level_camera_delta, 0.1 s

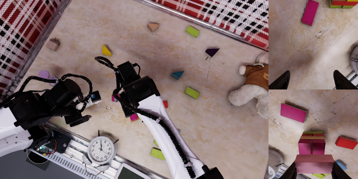R 14 659 93, -1 100 -1, 94 1 35, 59. L -184 679 91, 34 93 13, 34 0 -94, 77. Camera 766, 1 97 23, 100 -1 0

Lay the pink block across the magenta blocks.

R496509501501500500494 L500500500500500500501
